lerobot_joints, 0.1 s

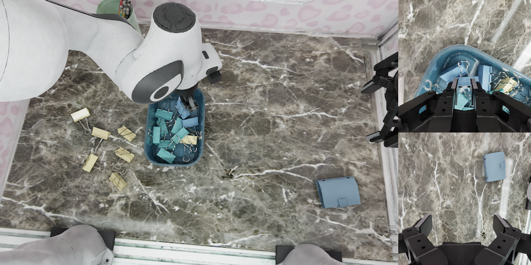R joints 1 -40 -1 -153 0 113 44, 335 -305 313, 1 1 -100, -100 -2 -1, 85. L joints 9 17 -37 -137 18 148 -27, 429 57 85, -2 -1 -100, -87 -49 2, 17. Camera 147 -3 754, 28 2 -96, 8 -100 0
{"right_j1.pos": 0.8, "right_j2.pos": -40.3, "right_j3.pos": -0.7, "right_j4.pos": -153.0, "right_j5.pos": 0.1, "right_j6.pos": 113.2, "right_j7.pos": 44.0, "right_grip.pos": 100, "left_j1.pos": 8.8, "left_j2.pos": 16.9, "left_j3.pos": -36.7, "left_j4.pos": -137.0, "left_j5.pos": 17.6, "left_j6.pos": 148.4, "left_j7.pos": -26.7, "left_grip.pos": 20}

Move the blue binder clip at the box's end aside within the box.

{"right_j1.pos": 0.8, "right_j2.pos": -40.3, "right_j3.pos": -0.7, "right_j4.pos": -153.0, "right_j5.pos": 0.1, "right_j6.pos": 113.2, "right_j7.pos": 44.0, "right_grip.pos": 100, "left_j1.pos": 6.0, "left_j2.pos": 18.2, "left_j3.pos": -34.4, "left_j4.pos": -136.7, "left_j5.pos": 21.5, "left_j6.pos": 150.1, "left_j7.pos": -31.1, "left_grip.pos": 0}
